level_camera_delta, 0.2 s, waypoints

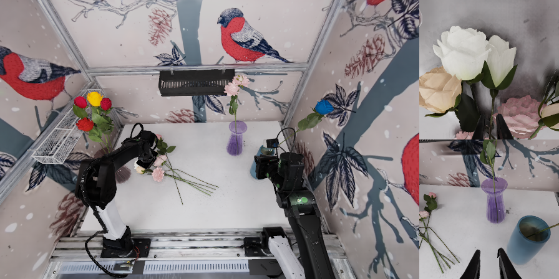R 184 576 382, -25 43 87, 97 10 23, 23. L -349 814 514, -15 96 24, 47 -14 87, 14. Camera 871, -2 77 64, 100 2 0

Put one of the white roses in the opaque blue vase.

R500500500500500500501 L498518510503502500501
